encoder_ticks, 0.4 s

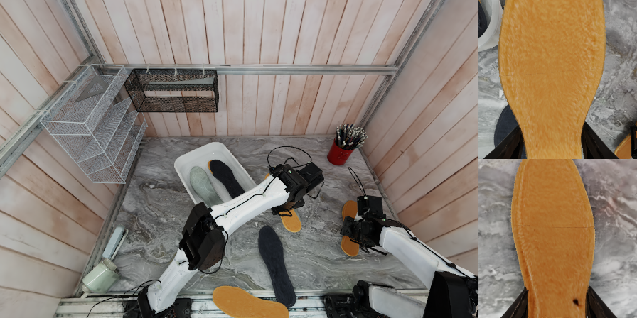R joints -9 70 28 -27 9 17, 229 -367 23, 32 -20 -93, -47 -88 3, 56. L joints -58 132 129 -74 -11 -71, 293 -100 127, 28 -9 -95, 23 -96 16, 57. Camera -51 61 801, 63 -1 -77, -2 -100 0
1941,2841,2368,1736,2152,2238,56,1386,3552,3519,1210,1920,1238,57

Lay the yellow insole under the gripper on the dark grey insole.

1977,2795,2478,1636,2159,2250,15,1475,3497,3509,1188,1916,1273,17
